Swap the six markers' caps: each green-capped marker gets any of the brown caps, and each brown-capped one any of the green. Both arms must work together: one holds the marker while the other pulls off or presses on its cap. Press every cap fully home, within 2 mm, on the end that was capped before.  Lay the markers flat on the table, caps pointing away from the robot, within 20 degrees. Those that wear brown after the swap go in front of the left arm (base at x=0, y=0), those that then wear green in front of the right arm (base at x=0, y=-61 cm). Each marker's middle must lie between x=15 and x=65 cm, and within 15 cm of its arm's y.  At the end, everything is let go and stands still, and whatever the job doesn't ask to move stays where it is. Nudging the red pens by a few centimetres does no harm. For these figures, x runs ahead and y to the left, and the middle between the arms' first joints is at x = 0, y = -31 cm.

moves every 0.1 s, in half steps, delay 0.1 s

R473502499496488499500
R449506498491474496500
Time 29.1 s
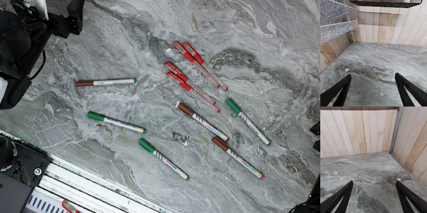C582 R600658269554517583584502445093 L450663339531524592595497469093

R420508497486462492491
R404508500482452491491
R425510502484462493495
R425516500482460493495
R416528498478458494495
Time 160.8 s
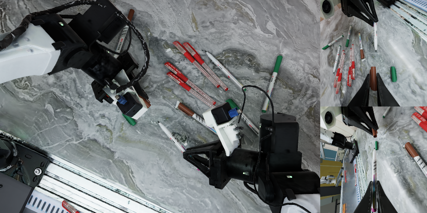C582 R515671254418554519556571543009 L492674279561567457427526437013

R492502514507498505492 L499516496469508510490
R493504503 L503534495464504523490
R494504499 L499540494463502529490
R493506497 L494542491470500522490
R493506495 L494542491478500514490
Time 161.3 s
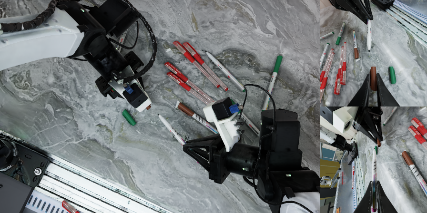C582 R515671256418553521556569546009 L493681279553565445424507436013

R493504495 L494540491485500507490
R495500495 L497542493491500504490
R495498497 L499532496492500500490
R497500496 L499524496494500499490
L497512496494500499490
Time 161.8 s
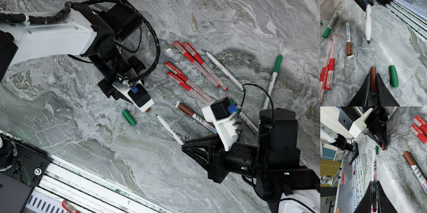C582 R514671256417551520554570546009 L492688279550565443424503435013

L497504494494500499490
L495504495492500502515
L495504493492500502515
L497504493492500502512
L497504493492500502500
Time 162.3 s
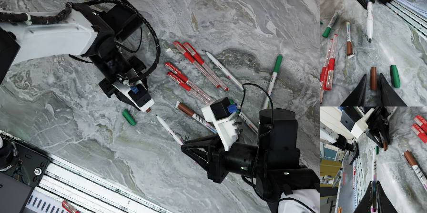C582 R514671255416551520554570546009 L493688279551565444424504435026

L495504495492500502500
L495504495492500502500
L497502493492500502500
L497500496
L503478506505500493500
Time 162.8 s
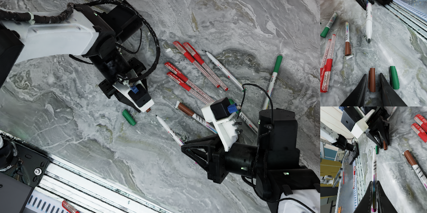C582 R514671255416551520554570546009 L492688278551563441424501435026

L510456512512500488500
L514444518517500484500
L516434519519500482500
L492448500510500490506
L468466480500502500507
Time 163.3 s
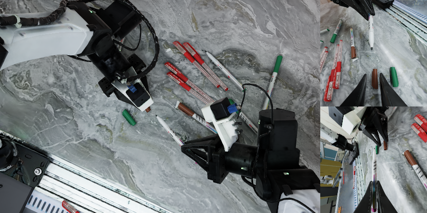C582 R514671255416551520554570546009 L494682279554563445424509436029

L450486461493502507512
L444496454490502510508
L451500456492502510500
L471494477
L488502490
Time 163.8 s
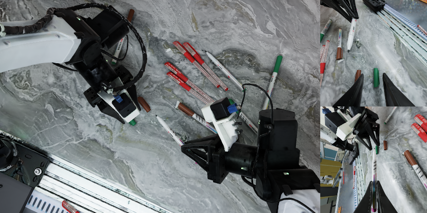C582 R514671255416551520554570546009 L484683271548563439422499437040

L498510498
L502516500506500497500
L504518501505500495500
L507520503506500497500
L505522503
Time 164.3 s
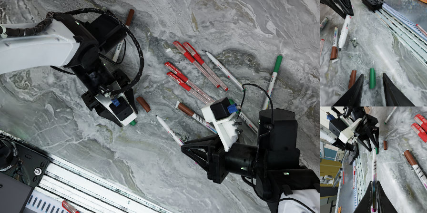C582 R514671255416551520554570546009 L484685270549563439422499437040

L505522503
L503522504
L503520504
L503514504
L503508504
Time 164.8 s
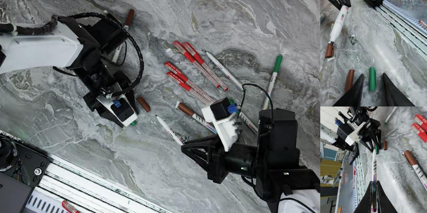C582 R514671255416551520554570546009 L484688270549563439422499437040

L502506502
L500506502
L500506500
L500506500
L500506500
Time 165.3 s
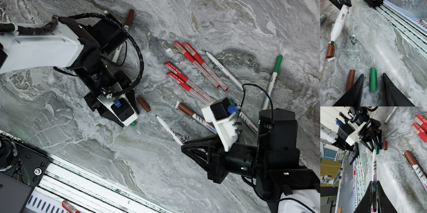C582 R514671255416551520554570546009 L485688270550562439422500437040

L498504502
L498504502
L496504503
L496504503
L496504503
L496504503
L496504503502500502460
